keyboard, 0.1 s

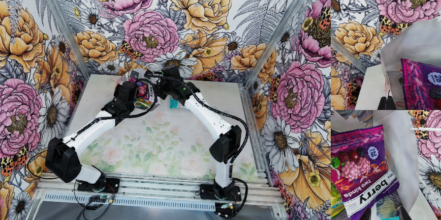R -27 672 598, -50 59 64, 51 -39 76, 31. L -177 669 603, -20 27 94, 88 48 4, 3. Camera 980, 2 83 56, 100 -3 0

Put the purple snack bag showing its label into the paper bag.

R> d6 r7 s6 L> a1 x3
